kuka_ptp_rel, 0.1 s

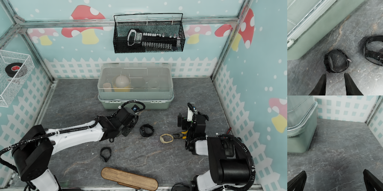R joints -1 87 19 46 1 -6, 375 -323 97, 92 -6 -39, -2 -99 11, 94. L joints -51 100 65 -20 -24 0, 325 16 110, 63 -14 -76, -56 -76 -33, 31. Camera -120 -71 886, 62 -1 -78, -1 -100 0

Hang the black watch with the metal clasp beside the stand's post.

L: PTP_REL {A1 -0.25, A2 0.85, A3 0.05, A4 0.53, A5 -0.12, A6 0.35}
L: GRIP(29.6)
